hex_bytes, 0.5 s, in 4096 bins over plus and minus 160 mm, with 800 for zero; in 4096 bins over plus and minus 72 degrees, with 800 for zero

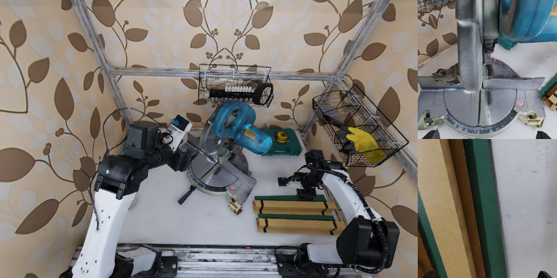R 419 779 362, -2 99 12, 14 -11 98, 76. L -61 470 363, 57 52 64, 75 -1 -66, 72. Camera 909, 1 76 65, 100 -2 0

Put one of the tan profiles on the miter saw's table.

7E67758E78207ED7BB3408008008008008008003EA
